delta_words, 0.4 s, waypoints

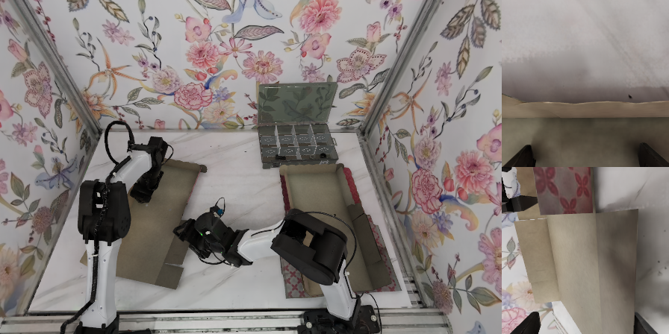R -191 841 365, -77 55 33, 50 84 -21, 69. L -364 884 559, -38 92 7, 20 0 98, 80. Camera 900, 2 79 61, 100 -2 0

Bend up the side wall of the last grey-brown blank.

R left 16 up 25 away 5 tipaway 2 tipleft 3 open 1 L down 8 near 1 tipright 1 open 1
